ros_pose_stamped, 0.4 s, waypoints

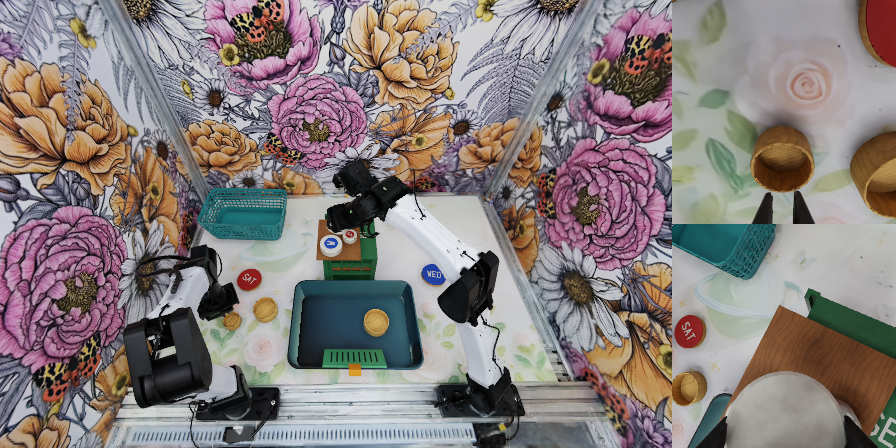R 404 41 248, 38 41 -83, 44 -87 -23, 63. L 223 373 69, 4 1 -100, 46 -89 1, 13. Camera -133 47 886, 64 1 -77, -1 -100 -2
right_pose: {position: {x: 0.4038, y: 0.0410, z: 0.2485}, orientation: {x: -0.937, y: -0.191, z: -0.239, w: 0.170}}
right_gripper: {position: 0.0634}
left_pose: {position: {x: 0.2231, y: 0.3732, z: 0.0691}, orientation: {x: -0.971, y: -0.239, z: -0.023, w: 0.001}}
left_gripper: {position: 0.0127}

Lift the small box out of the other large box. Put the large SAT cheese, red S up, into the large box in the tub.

right_pose: {position: {x: 0.3543, y: 0.0311, z: 0.2725}, orientation: {x: -0.922, y: -0.130, z: -0.145, w: 0.333}}
right_gripper: {position: 0.0527}
left_pose: {position: {x: 0.2138, y: 0.3091, z: 0.1057}, orientation: {x: -0.973, y: -0.162, z: -0.144, w: -0.080}}
left_gripper: {position: 0.0136}
